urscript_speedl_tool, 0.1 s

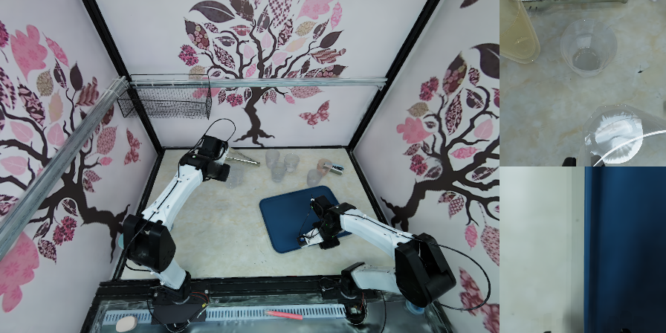R 299 844 306, 0 100 -1, -26 1 97, 37. L -110 656 521, 18 83 53, 95 0 -32, 8. Camera 878, 1 76 65, 100 -1 0

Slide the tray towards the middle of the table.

speedl(in_tool([0.000, 0.002, 0.021, 0.00, 0.00, 0.00]), a=5) # right
rq_move(152) # right
speedl(in_tool([0.000, 0.000, 0.000, 0.00, 0.00, 0.00]), a=5) # left
rq_move(255) # left
